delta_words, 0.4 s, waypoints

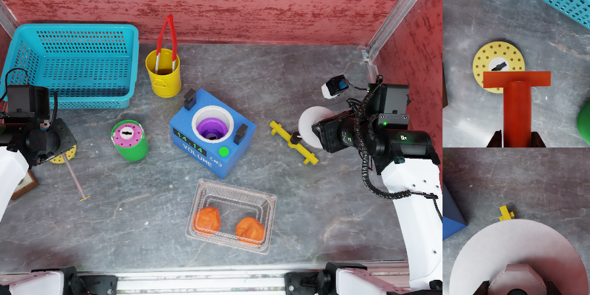R 275 645 337, -23 80 56, 92 0 38, 36. L -347 709 306, -19 91 38, 85 -5 53, 19. Camera 851, 5 92 39, 100 -6 0

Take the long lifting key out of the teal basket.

R right 0 tipaway 0 close 10 L right 42 down 68 near 45 tipaway 1 cw 28 tipleft 3 close 19
